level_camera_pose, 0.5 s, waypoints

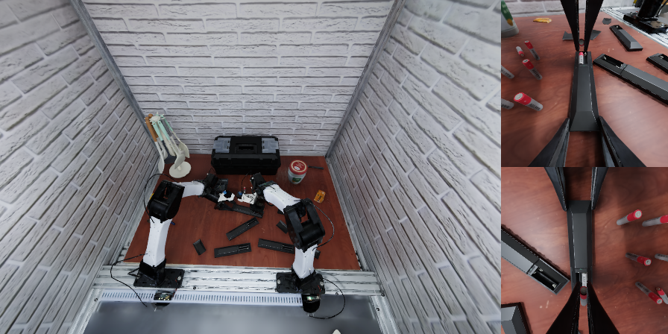R 16 876 439, -26 96 11, 29 -3 96, 9. L -105 919 470, 83 51 -23, -27 0 -96, 40. Camera 932, 0 77 64, 100 1 0
R504719360474596511529497596009 L474730368583551477473500404040

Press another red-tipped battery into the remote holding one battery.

R504721359473596510529498596000 L474730368583550477473500404030
